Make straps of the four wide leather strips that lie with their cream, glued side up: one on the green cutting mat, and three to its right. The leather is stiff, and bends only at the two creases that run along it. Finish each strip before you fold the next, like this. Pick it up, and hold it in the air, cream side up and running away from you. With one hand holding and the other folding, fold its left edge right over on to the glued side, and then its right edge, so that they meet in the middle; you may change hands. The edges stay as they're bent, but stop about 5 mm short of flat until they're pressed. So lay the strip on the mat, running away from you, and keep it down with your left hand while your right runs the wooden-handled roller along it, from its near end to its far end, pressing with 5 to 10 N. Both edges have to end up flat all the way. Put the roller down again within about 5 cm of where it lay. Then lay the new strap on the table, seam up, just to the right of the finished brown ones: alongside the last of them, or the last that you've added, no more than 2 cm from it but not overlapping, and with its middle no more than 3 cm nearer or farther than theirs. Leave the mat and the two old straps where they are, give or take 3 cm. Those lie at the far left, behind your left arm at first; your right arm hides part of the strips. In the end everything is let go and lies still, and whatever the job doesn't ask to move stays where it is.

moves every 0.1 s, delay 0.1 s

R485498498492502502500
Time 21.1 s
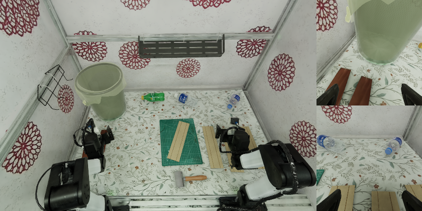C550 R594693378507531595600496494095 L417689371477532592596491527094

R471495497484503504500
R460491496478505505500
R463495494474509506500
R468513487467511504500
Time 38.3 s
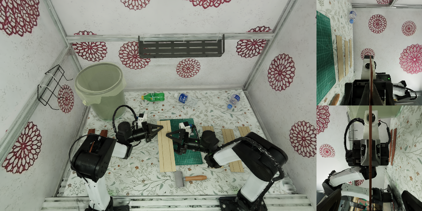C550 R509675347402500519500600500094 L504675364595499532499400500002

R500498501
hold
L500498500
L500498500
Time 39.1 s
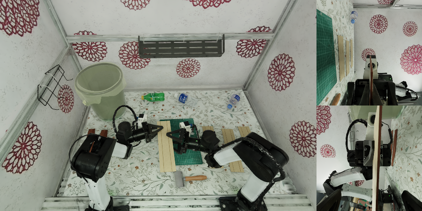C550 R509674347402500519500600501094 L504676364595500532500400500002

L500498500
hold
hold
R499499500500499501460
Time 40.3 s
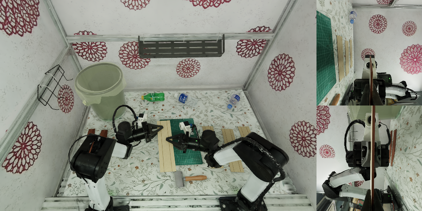C550 R509675348402500519500600501002 L504675364595499532500400500002

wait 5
L492499505500498500522
L483498510500496499522
L471500510500495500516
L464502508500496500500
L474513502
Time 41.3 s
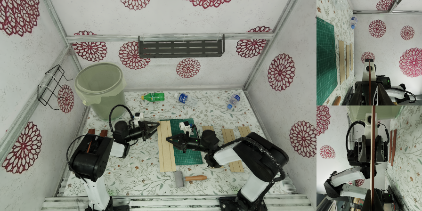C550 R509674348402500519500600499002 L498675367593499538499400500023

L487523497
L498522494500503500500
L507520494499503500500
L512511496
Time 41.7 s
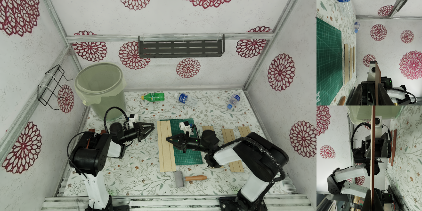C550 R509674348402500519500600500002 L492680368592500540499400500023

L515502498
L515498499
L510491501
L506486503
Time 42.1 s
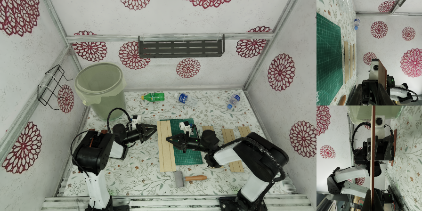C550 R509674348402500519500600500002 L496681367593499537499400500023

L504483503
L505483503
L504490503
R500504500 L504493502
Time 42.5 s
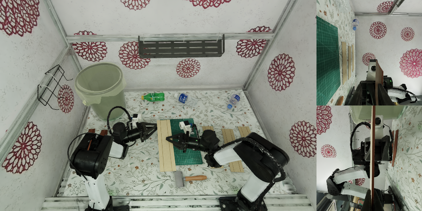C550 R509673348402499519499600502002 L497677367593500538500400500023

R500505500 L503495502
R500505500 L503495502
R500505500 L503495502
R500504500 L503494501
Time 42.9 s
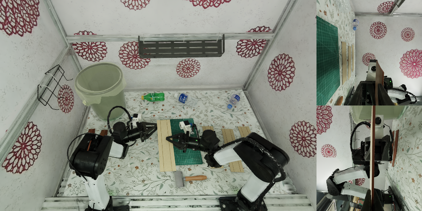C550 R509673348402499519499600502002 L497677367593500538500400500023

R500504500 L503495501
R500504500 L502495501
R500504500 L501496501
R500504500 L500497500
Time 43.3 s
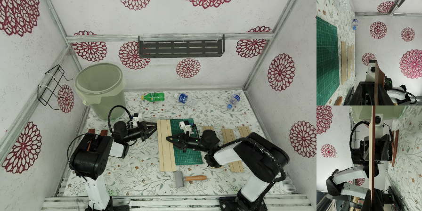C550 R509673348402499519499600502002 L497677367593500538500400500023

R500504500 L500497500
R500504500 L500497500
R500504500 L500498500
R500504500
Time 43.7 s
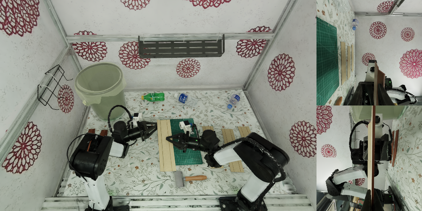C550 R509673348402499519499600502002 L498676367593500538500400500023

R500504500
R500503500
R500503500
R500502500
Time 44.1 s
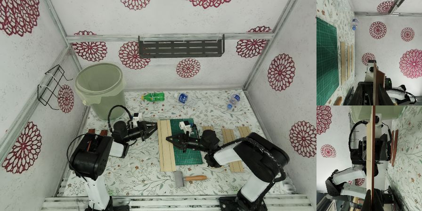C550 R509673348402499519499600501002 L498676367593500538500400500023

hold
hold
hold
L503499498501501500500
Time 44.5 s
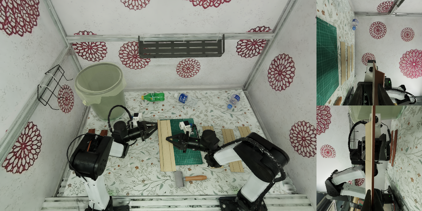C550 R509674348402500519500600501002 L498676367593500538499400500023

L506499496
L509500494501503500500
L511501493500504500500
L509502493500504500500
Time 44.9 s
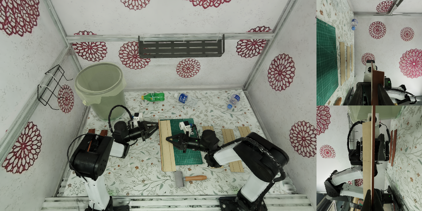C550 R509674348402500520500600500002 L499676367593499537499400499023

L509503493499504500500
L509505492499504500500
R501498499 L509506492498504500500
R501498499 L510508492498504501500
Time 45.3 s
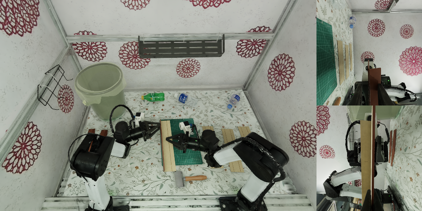C550 R509675348402500520500600500002 L501675366594498535498400497023

R500498499 L509510492497504501500
R500497500 L507510494496503501500
R500497500 L504510495496502501500
R500497500 L501510497496501501500
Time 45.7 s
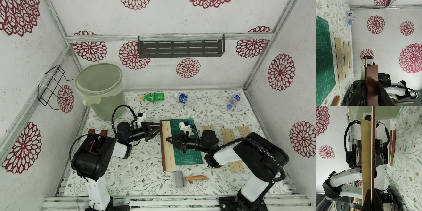C550 R509675348402501520501600500002 L503674364594497533498400496023

R500497500 L501511498496501501500
R500497500 L501511498496501501500
R500497500 L501511498496501501500
R500497500 L501510498496501501500
R500497500 L501510498496501501500
R500497500 L500510498497501501500
R500498500 L500510498497501501500
R500497500 L500509498497501501500
R500496500 L500508498497500501500
R500495500 L500506498
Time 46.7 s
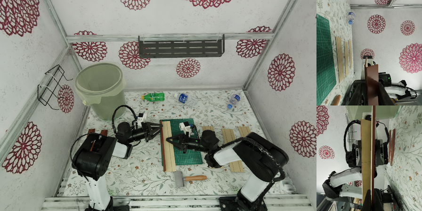C550 R509675347402501519501600498002 L503675364595497532498400497024

R500495501503500501499 L500506498
R500495500 L500506499
R500495500 L500505499
R500495501503500502499 L500505499
R500495501503500502499 L500504499
R500495501503500502499 L500504500
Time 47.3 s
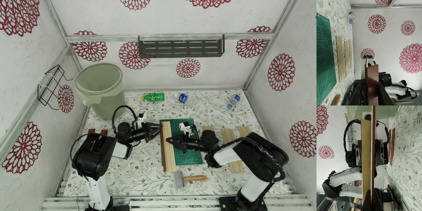C550 R509676347402502519501600498002 L504676364595498532498400498024

R500494501503500502499 L499503500
R500494501503501502499 L499502501
R500494501503501502499
R500494501503501502499
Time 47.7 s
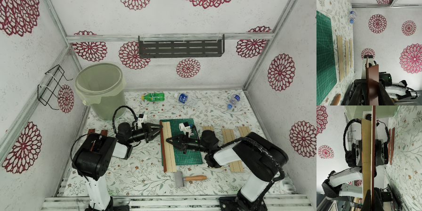C550 R509676347402502518501600498002 L504676364595498532499400499024

R500494501503501502499
R500494501503501502499
R500494501 L498496502500500500477
R500494501 L497491502500500500476
